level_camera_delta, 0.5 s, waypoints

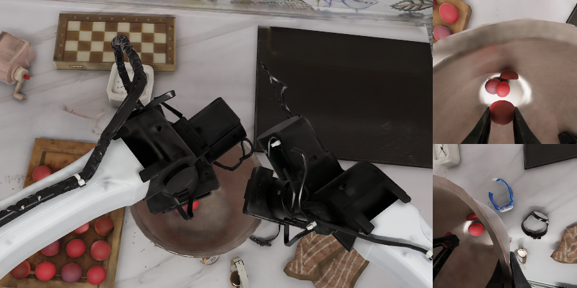R 122 704 241, -27 92 30, 94 32 -15, 8. L 10 713 257, 12 98 18, 91 -18 37, 29. Camera 863, 8 90 42, 100 -8 0

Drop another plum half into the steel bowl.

R499499499500500500492 L501495501502500499499
